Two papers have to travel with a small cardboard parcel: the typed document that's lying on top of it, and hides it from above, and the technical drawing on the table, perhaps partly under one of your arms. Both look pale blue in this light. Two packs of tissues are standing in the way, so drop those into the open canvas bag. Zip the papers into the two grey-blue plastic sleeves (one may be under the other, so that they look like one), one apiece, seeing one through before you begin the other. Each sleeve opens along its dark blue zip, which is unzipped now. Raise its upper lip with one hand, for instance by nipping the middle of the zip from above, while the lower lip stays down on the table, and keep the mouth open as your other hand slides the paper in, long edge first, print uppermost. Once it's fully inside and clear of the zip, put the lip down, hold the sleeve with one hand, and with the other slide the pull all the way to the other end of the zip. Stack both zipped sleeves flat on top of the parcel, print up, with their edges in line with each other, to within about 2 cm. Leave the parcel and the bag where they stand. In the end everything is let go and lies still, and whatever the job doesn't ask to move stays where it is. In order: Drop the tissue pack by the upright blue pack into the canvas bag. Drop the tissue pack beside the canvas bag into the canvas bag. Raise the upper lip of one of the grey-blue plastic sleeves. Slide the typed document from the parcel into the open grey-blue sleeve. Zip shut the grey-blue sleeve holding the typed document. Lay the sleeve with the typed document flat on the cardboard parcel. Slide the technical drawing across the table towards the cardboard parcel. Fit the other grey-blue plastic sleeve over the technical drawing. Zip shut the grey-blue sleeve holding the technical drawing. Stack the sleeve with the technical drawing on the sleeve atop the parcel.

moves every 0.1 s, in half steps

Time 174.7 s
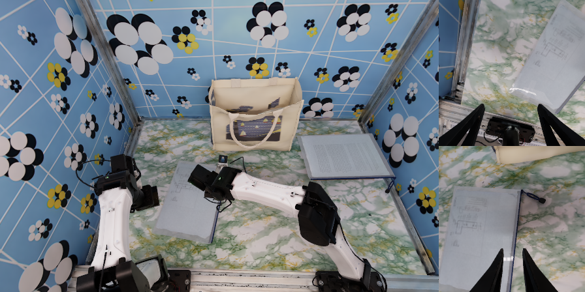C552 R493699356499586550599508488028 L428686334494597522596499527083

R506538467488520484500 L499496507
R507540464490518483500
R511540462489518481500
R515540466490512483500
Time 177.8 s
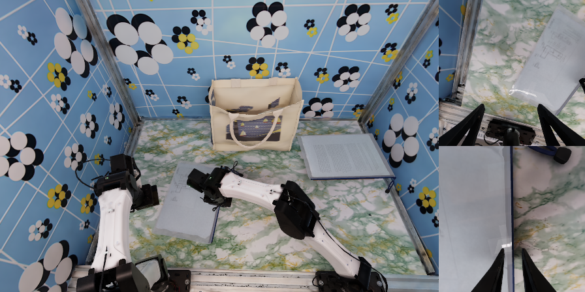C552 R493719354506596528597500477024 L428686335494597524596499527083

R498522488489496501489
R502522487490496499489
R504522486490498499490
R506520487491498496493
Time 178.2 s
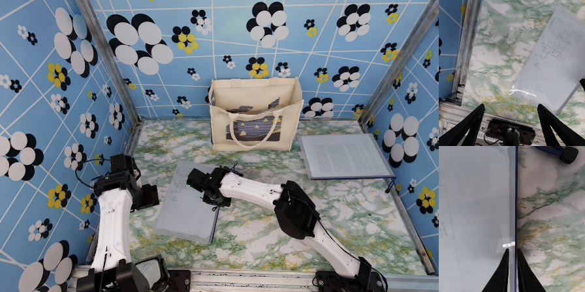C552 R492719354504596528598502478012 L428686335494597524596499527083

R506520487492500498494
R504520486492500498495
R503520489493500499496
R503520489493500499500
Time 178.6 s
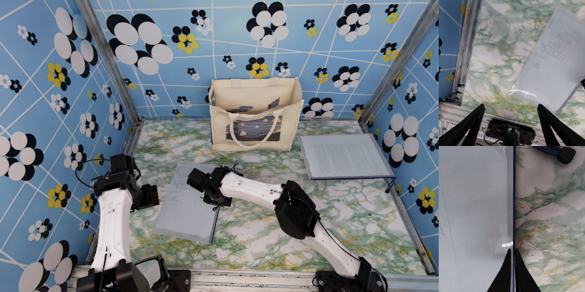C552 R493719354505596527598501478005 L428686335494597524596499527083

R503520489493500499500
R503512489492500498504
R503504489492500498500
R501492490493500499500
R500480488493500499500
R500462488493500499500
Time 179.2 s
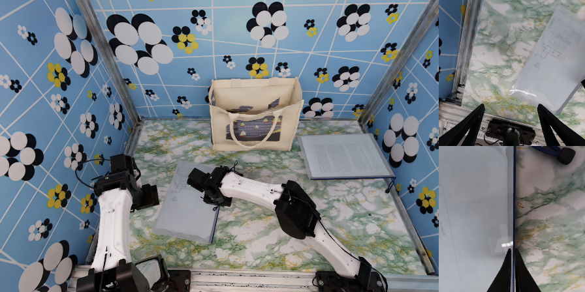C552 R493719353505596526598501479005 L428686335494597524596499527083

R501444490493500499500
R502428495
R503416501
R501428506
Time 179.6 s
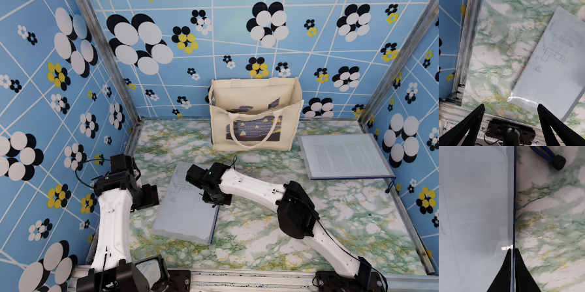C552 R493713351505598521598499479005 L428686335494597524596499527083

R502446508505502502500
R504464507507502501500
R501468511507502501500
R498468513508502502500
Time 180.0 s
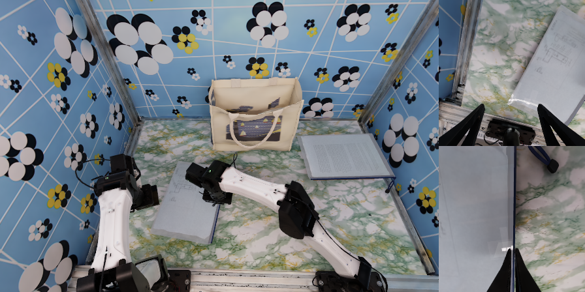C552 R493711350506598520598498479005 L428686335494597524596499527083

R496468514509502504500
R495470515509502504500
R496476514509502504500
R498478513508502502500
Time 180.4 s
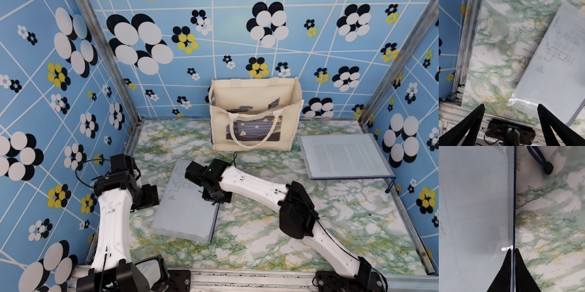C552 R493709351506598521598499479005 L428686335494597524596499527083

R498484508505502502500
R498486505
R498490504
hold
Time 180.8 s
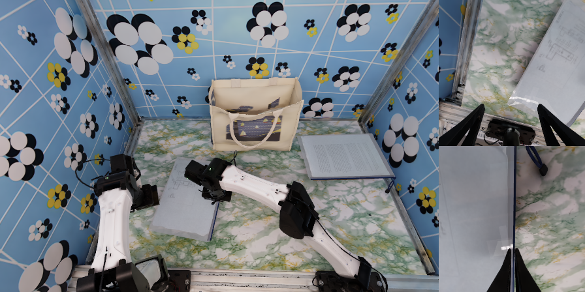C552 R493708352506597523598499479005 L428686335494597524596499527083

hold
hold
hold
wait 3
R506484474
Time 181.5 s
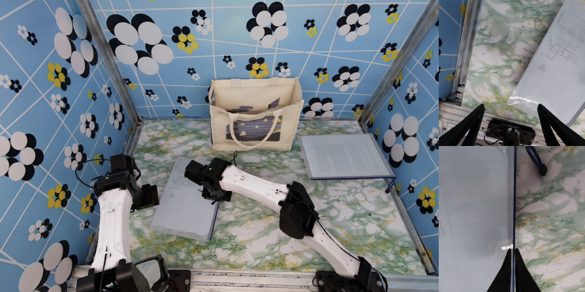C552 R493708352506597523598499478005 L428686335494597524596499527083

R513470449
R528456431500502500500
R531444425502504503500
R523456448503504505500
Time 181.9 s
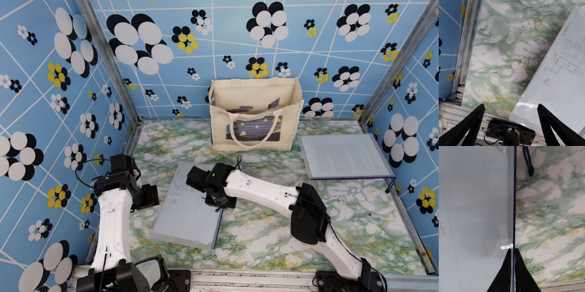C552 R497701342507597522597498478005 L428686335494597524596499527083

R540468466502510503500
R559478474501516502500
R577480470499522498500
R555480480501516502500
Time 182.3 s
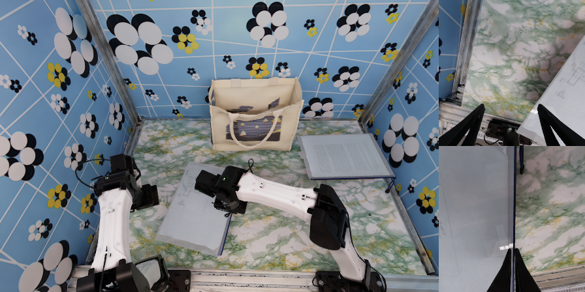C552 R506696336508597521596499471005 L428686335494597524596499527083

R553474484504518502500
R565480481503520501500
R583480476501522497500
R565484484502518499500
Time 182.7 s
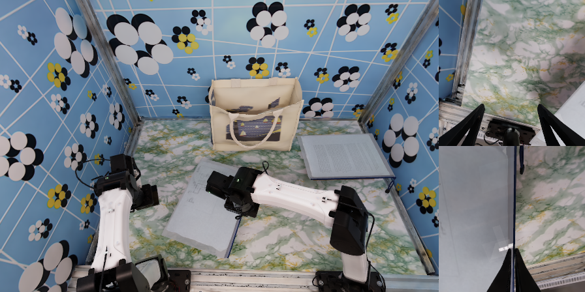C552 R515692333508597522593500463005 L428686335494597524596499527083

R564480487502518499500
R572484482501520497500
R589484475497522495500
R570486481498518497500
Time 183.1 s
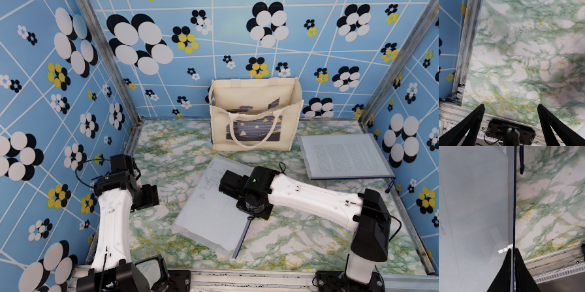C552 R524687330509597522589502455005 L428686335494597524596499527083

R572486485498518497500
R579492485497520495500
R598492481496522493500
R576494484496518493500
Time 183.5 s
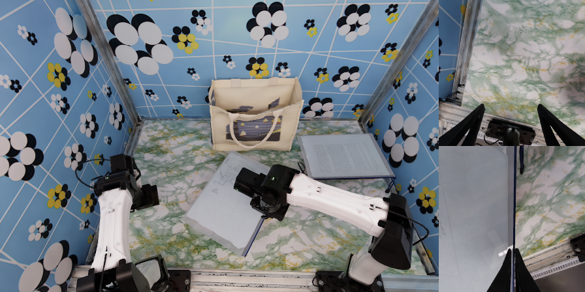C552 R535683328510597521584503446005 L428686335494597524596499527083

R576496489497520495500
R580502496496522493500
R600506498495528491500
R577504498496520493500
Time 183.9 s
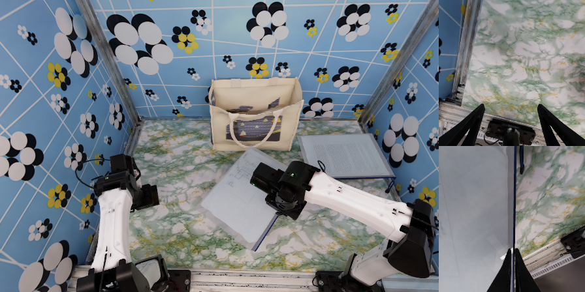C552 R547681329512597520577503436005 L428686335494597524596499527083

R574506501496520493500
R578510508496522493500
R594516516496526493500
R574512509496518493500
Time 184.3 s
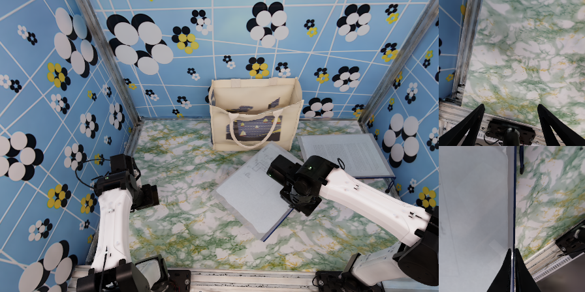C552 R558681331515597518567503426005 L428686335494597524596499527083

R569512509496516493500
R574514513494516494500
R590518518494520494500
R569516512494514494500
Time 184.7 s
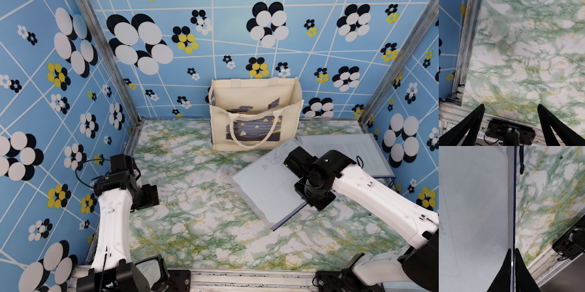C552 R570681335518597515556503417005 L428686335494597524596499527083

R562514513495510496500
R564514516495512496500
R584516522495518496500
R562516513496512498500
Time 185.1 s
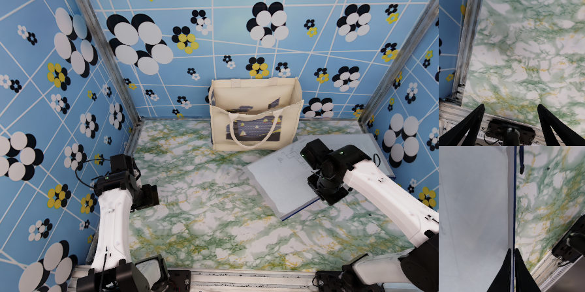C552 R581681338520597513546502411005 L428686335494597524596499527083

R560516512495510498500
R566516515495512498500
R582516523495518498500
R557516516495512498500
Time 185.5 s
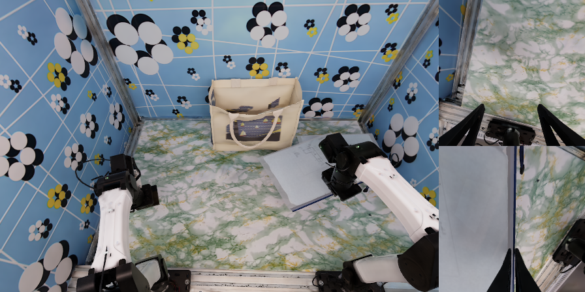C552 R593681341522597510535502406005 L428686335494597524596499527083

R552516519496510500500
R558516525496512500500
R578516532496520500500
R555512528497514502500
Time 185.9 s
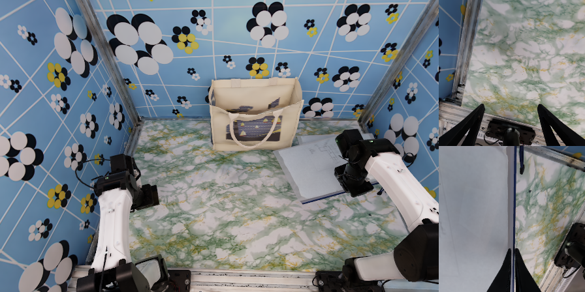C552 R604682344524597506523500403005 L428686335494597524596499527083

R554512529498510501500
R559510531498512501500
R574512534498518501500
R557512527498514504500
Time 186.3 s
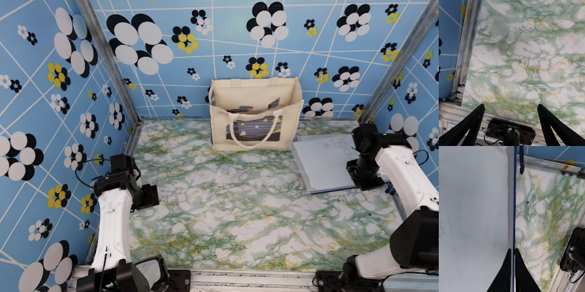C552 R614682347525597504512501401005 L428686335494597524596499527083

R549522534498512504500
R550530543498514504500
R551536545498516504500
R537554553499512503500
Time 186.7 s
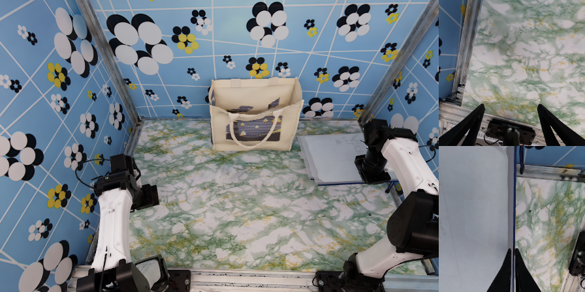C552 R623685353525597500503500400005 L428686335494597524596499527083

R515562556500508504500
R504556551
R499552551
R496544550
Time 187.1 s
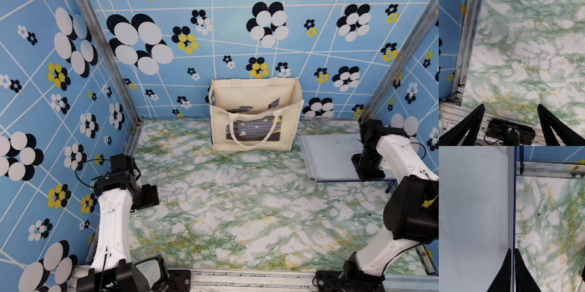C552 R625692359525597499500499400005 L428686335494597524596499527083

R495538544
R494538538
R492534534
R490530531
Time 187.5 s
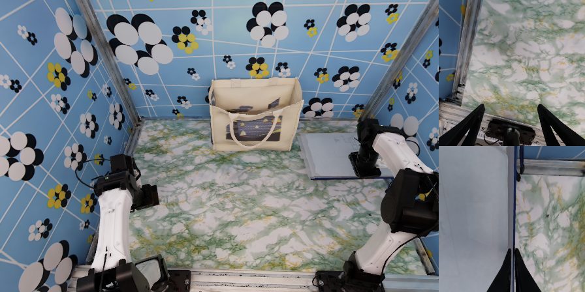C552 R626696363525597499499500400005 L428686335494597524596499527083

R491530528
R491528524
R490530519
R490532515
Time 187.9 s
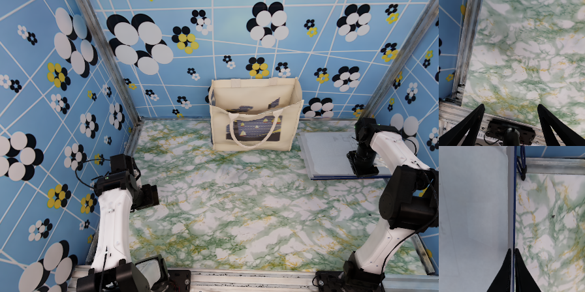C552 R626697366525597500499500400005 L428686335494597524596499527083

R489534513
R490532510
R490530506
R489528501
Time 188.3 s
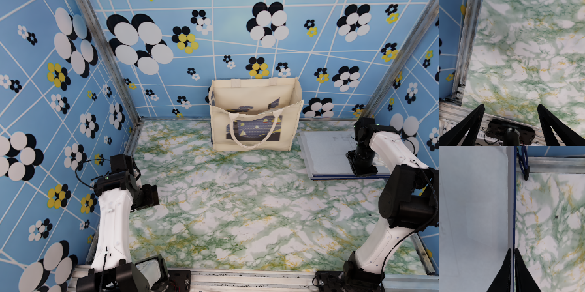C552 R626698367525597501499502400005 L428686335494597524596499527083

R488526500
R489526497496500505514
R490522494496500505511
R492516493495500503507
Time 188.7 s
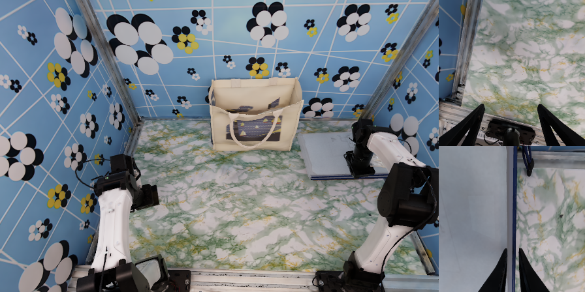C552 R625700368524597501499502400016 L428686335494597524596499527083

R497506495
R497506495
R497506495
R499506494
R499504494
R499504494
R499504494
R499504494
R499504494
R500502496
R500502496
R500502496
R500502496
R500502496
R500502496
R500502496
R500480496
R500458496
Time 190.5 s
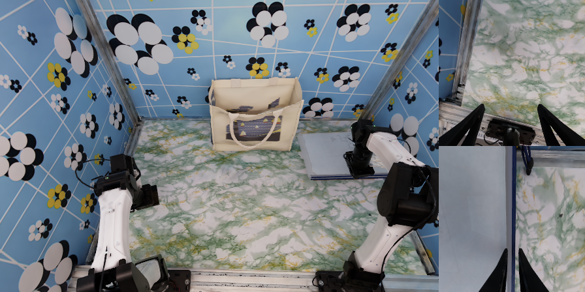C552 R625701367524597499499500400016 L428686335494597524596499527083

R499440489501494497500
R503424489505490493500
R506414483512478484500
R512402477519466477500
